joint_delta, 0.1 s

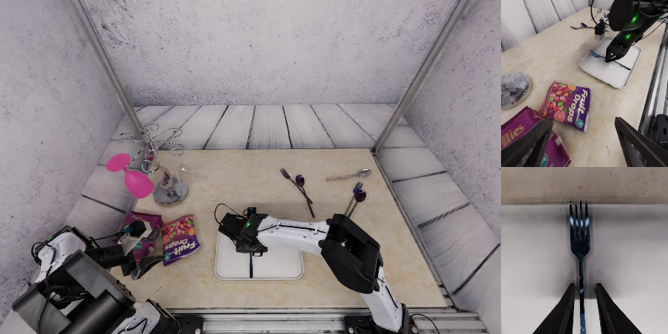R joints 61 126 91 -46 15 59, 257 60 19, 30 -1 -95, -1 -100 1, 29. L joints 53 84 52 -81 51 119, 198 355 151, 46 -68 -57, -82 -57 1, 83. Camera -60 63 800, 66 0 -75, 0 -100 -1

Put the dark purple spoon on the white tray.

R500482526456500499499 L500500500500500500501
